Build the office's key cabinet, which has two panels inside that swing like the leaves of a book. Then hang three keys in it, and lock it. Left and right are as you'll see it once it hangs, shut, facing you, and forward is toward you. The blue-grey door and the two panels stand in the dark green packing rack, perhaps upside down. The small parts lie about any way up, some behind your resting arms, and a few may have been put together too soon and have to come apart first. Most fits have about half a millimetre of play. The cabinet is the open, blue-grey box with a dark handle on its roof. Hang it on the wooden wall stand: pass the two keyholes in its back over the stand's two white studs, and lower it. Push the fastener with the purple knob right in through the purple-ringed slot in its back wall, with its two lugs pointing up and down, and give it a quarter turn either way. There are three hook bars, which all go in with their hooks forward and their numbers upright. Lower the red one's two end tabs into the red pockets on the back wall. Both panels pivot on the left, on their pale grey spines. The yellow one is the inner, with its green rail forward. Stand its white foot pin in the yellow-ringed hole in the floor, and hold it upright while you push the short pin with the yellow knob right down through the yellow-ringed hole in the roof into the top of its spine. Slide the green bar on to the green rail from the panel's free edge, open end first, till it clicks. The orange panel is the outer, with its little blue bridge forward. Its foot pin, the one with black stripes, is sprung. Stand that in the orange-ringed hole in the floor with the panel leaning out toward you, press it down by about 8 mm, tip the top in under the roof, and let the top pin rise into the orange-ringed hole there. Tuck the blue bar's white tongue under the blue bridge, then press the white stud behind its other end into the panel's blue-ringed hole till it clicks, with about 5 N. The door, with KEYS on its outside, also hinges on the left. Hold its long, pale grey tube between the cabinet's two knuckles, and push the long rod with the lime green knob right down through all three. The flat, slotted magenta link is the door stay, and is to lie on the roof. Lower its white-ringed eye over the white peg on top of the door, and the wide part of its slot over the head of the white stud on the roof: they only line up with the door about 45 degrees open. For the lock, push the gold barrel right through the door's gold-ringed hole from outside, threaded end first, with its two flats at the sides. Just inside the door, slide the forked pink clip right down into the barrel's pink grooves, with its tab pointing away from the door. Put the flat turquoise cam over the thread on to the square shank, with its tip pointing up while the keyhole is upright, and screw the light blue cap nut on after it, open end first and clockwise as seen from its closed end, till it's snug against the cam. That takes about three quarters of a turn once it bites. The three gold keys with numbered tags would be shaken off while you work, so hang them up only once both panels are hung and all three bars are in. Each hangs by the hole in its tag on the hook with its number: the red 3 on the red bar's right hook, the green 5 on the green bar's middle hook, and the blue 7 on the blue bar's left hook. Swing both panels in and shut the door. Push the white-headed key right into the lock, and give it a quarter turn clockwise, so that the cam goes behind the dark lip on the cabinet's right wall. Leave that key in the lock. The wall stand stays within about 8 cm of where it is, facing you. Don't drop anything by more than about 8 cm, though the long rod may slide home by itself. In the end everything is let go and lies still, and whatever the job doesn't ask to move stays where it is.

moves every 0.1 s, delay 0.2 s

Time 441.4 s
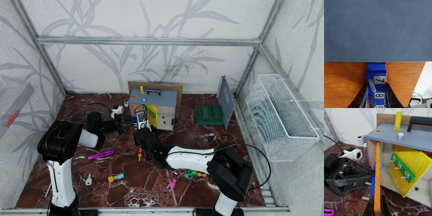C550 R483678373469532590595501532006 L475687386596499529499400500025

R481493491500492506495 L503500502501497500490
R481493491500492506495 L503500502
R481493491499492506495 L504500502
R481493491500492506495 L504500502
R481493491500492506495 L504500502
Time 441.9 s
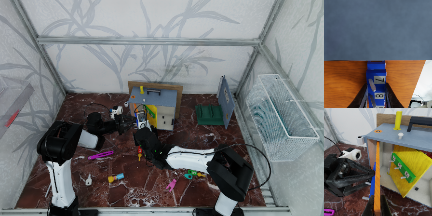C550 R483678373469532590595501532006 L475687387595499531499400500025

R481493491500492506495 L503500502
R481493491499492506495 L503500502
R481493491500492506495 L504500502
R482493492500492505495 L504500502
R480493490499491506495 L504500501501498500490
R477493488499490506495 L505499501501497500490
R476493488499490506495 L505499501501496500490
R475493487499489506495 L505498501501496500490
R474493487499488506495 L505498500502497500490
R474493486499488507495 L505498500
R474493486499488507495 L505497501
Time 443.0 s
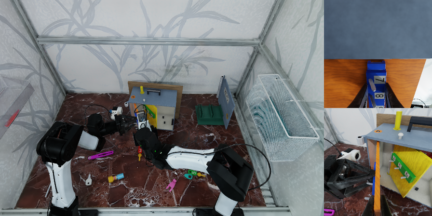C550 R483678373469532590595501532006 L475687387593499536499400500025

R474493486499488507495 L505498500
R474493486499488507495 L505498500
R474493486499488507495 L505498500
R474493486499488507495 L505498500
R474493486499488507495 L505498500
R474493486499488507495 L505498500
R474493486499488507495 L505498500
R474493486499488507495 L505498500
R474493486499488507495 L505498500
R480494490499491505495 L502499500
R485496493499493504495 L499500500501500500490
R489497495499495503495 L497500499
R489497495499495503495 L497500499
R492497496500496502495 L498500499
R495498498500498501495 L498500499
R497499499 L498500499
R500499501500500500495 L498500499
R502500502500501500495 L498500499
R504501503500501499495 L498500499
R504500503 L499500499
R503500503 L500500498
R503500502 L500500498
R503500503 L500500498
R503501503 L500500498
R503500503 L500500498
R503500503 L500500498
R503501502 L500500498
R503500502 L500500498500501501517
R502500501 L500500498500501501517
L500500498500501501515
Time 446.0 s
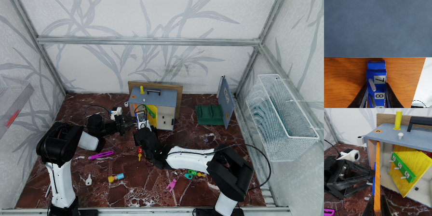C550 R483678373469532590595501532006 L475687387593499537499400500026

L500494501
L500494501
L500493502
L500494502
L500494502
